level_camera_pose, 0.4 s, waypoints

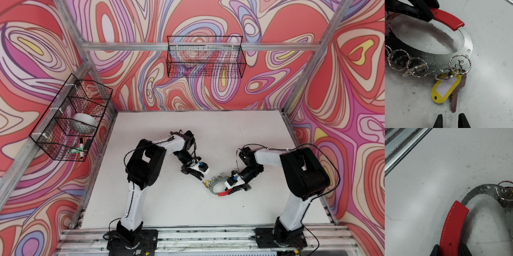R 169 845 307, -66 64 -40, -51 1 86, 18. L 39 840 376, 58 67 -46, -63 2 -78, 15. Camera 880, 0 77 63, 100 0 0
R542711327434564460449501586018 L510710344558567454437502422015

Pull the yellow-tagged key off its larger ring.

R542711327434564460449501586000 L510714343550570450431498428015
